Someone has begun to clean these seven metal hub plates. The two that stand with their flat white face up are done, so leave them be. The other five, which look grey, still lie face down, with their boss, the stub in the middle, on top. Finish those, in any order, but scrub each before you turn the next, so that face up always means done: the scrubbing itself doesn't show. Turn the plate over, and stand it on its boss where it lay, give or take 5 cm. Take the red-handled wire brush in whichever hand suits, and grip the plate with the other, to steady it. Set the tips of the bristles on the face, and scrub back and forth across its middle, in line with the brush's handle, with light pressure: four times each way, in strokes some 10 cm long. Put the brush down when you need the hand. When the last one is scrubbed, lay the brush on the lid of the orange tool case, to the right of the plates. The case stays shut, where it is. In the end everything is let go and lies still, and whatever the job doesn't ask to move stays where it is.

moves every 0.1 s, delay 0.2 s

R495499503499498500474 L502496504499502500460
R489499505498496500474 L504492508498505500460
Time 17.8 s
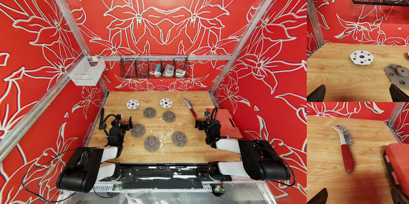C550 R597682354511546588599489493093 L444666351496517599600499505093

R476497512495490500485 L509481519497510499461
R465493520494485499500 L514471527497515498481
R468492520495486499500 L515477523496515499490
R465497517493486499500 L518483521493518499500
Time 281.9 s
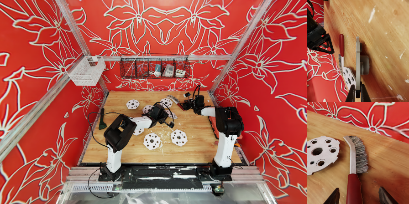C550 R567686402454551572585501553058 L528681365561558554456581462006

hold
hold
hold
R498502501 L499505498499500500519
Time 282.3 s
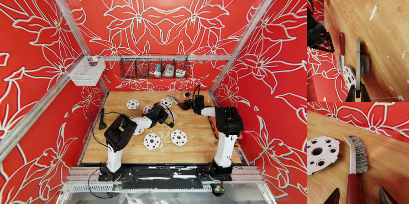C550 R567686402454551572585501553058 L528682366560557555457582462006

R496505503 L498509496499500500519
R490510507500499500500 L496518493499500501514
R487514510500498499500 L494525490
R488509511 L495523492
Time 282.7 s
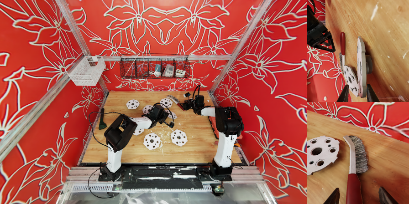C550 R567687402454552572585501553058 L528682366561556556458583463023

R487503511 L496520493
R488499510503498500500 L497518493
R489500510503498500500 L496520491
R490502509503499500500 L495521491497501502500
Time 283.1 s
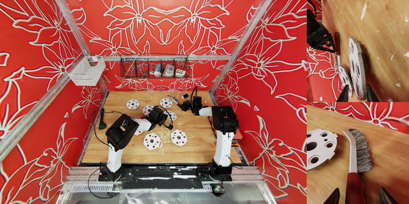C550 R565693403454554571584502554058 L526687365560556557458583463023

R491499507 L497518492497501502500
R492499506 L497515492497501502500
R493499507 L498515492497501502500
R494501506 L497517491497501502500
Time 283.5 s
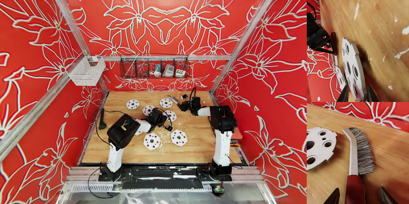C550 R564695404453553571584502554058 L525690364560555557458583463023

R494501505 L497517491497501502500
R494499505 L498515492497501503500
R494498505 L499512493497501503500
R494498505 L499510494497501502500
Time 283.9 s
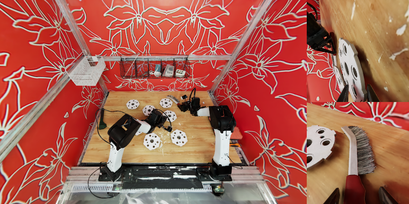C550 R564697405454553571584501554058 L525692363561555558459584464023

R494498504 L499509494497501502500
R494497504 L499509494497501502495
R494496504 L499509494497501502495
R494496504 L499508494497501502494
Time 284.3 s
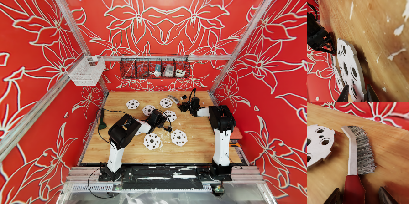C550 R564697405454553571584501554058 L525692363560555558459583463022

R494496504 L499506495497501502494
R495496504 L499505496498501502494
R496496503 L499503498498501501495
R499498502 L499503498498501501495
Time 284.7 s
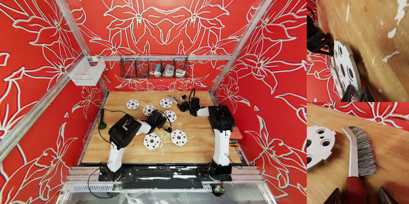C550 R563697405453552571584501554058 L525694362560556557458583463014

L499503498498501501495
L499503498498501501507
L499503498
L499503498
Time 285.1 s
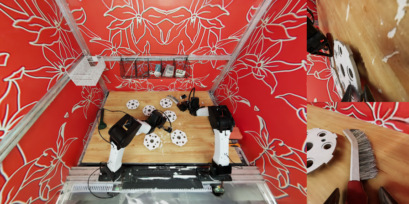C550 R562696406453551572584500555058 L525694362560556557458583463014

L500503498
L499503498
L499503498
L499503498
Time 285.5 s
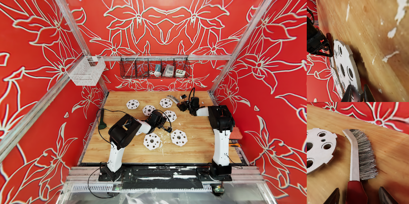C550 R562696406453551572584500555058 L525694362560556556458583463014

L499503497
L499503497
L499503498
L499503498
R500500500500500500460 L499503498
R500500500500500500460 L499503498
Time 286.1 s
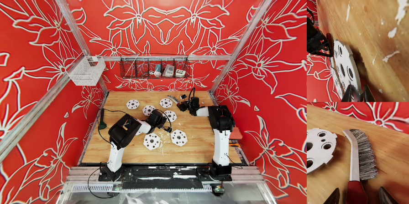C550 R562696406453551572584500555058 L525694362560557556458582462014

R500500499499500500462 L499503498
R500500499499500500472 L499503498
R500500499499500500472 L499503498
R500501499499500500472 L499503498
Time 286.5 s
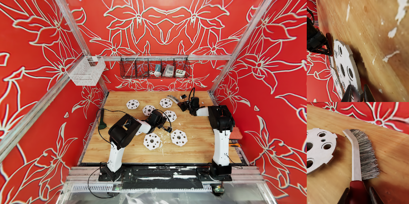C550 R562696406453551572584500555030 L525694362560557556458582462014

L499502498
L499503498
R500495499 L499503498
R500491499 L499503498
R501477499 L499503498
R503465498499500501490 L499503498
R512458494498500506490 L499503498
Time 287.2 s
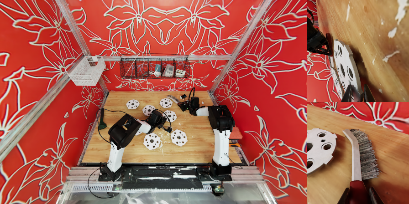C550 R562696406453552571584501555030 L525694362560557556458582462014

R520453492497501511490 L499503498
R530454490497501517490 L499503498
R537459487496502521490 L499503498
R527468487497500519490 L499503498
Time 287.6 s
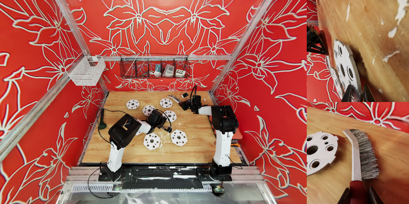C550 R566691404452555569584508553030 L525694362560557556458582462014

R522473482495498521490 L499502498
R522473479494497523490 L499502498
R511473481497496519490 L500502498
R510469479496496520490 L500502498
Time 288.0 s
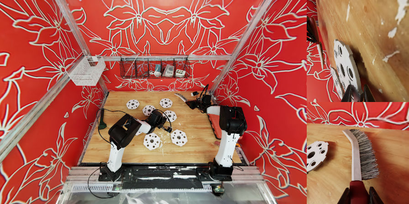C550 R579687402448551568585527545030 L525694362560557556458582462014

R508466478495497522490 L500502498
R505465475492496525490 L500502498
R501465472491496526490 L500501499
R498467470489496527490 L500501499
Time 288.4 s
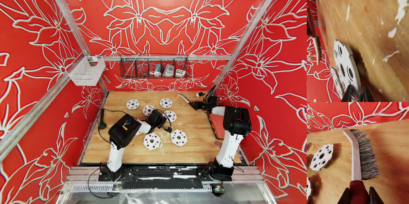C550 R585684398440547565579546540030 L525694362560557556458582462014

R494468468488496527490 L500501499
R484468468487495527490
R477467467487495526490
R468467466486494526490
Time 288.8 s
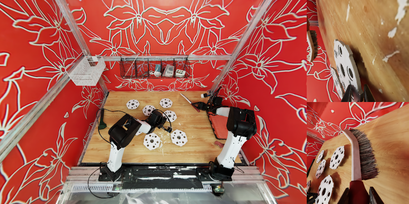C550 R587680391431541560567569529030 L525694362560557556458582462014

R464467466486494525490
R457467467486493525490
R453467468487493524490
R464469477493494518490
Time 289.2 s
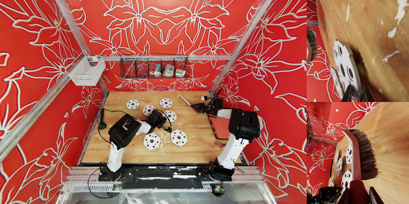C550 R581677383423535554549586513030 L525694362560557556458582462014

R465469480495494515490
R463470482496494513490
R457471479495494513490
R452472477495493513490
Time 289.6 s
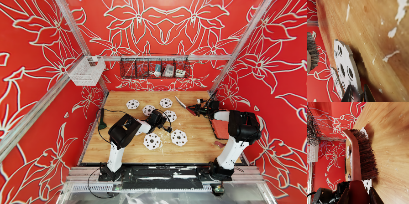C550 R570674376417530547533594498030 L525694362560557556458582462014

R453472479495494513490
R455472480495495512490
R467473486498497509490
R468475487499498509490
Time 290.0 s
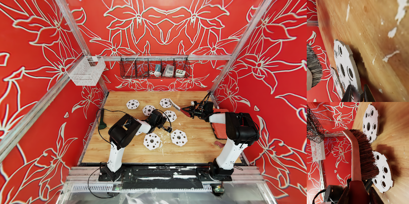C550 R556672370412526540522597486030 L525694362560557556458582462014

R470477488499499508490
R469480487499498508490
R476480489501498507490
R485486493504499505490
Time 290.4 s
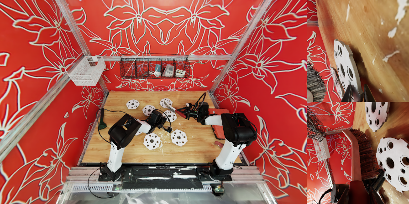C550 R545670366409523535515596476030 L525694362560557556458582462014

R491493496505500504490
R492499496505500503490
R492503495504499502490
R493503494504499502490
